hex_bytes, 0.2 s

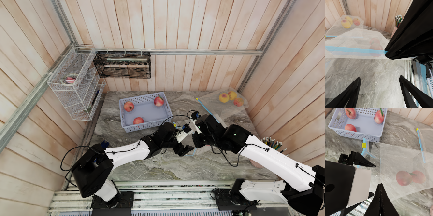R 169 646 355, -24 81 53, 90 -1 43, 1. L 140 712 354, 84 48 25, 35 -13 -93, 82. Camera 882, 1 77 63, 100 -1 0

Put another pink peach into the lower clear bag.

800800800800800800FFF7DE82B75D7BC7BF8061BE
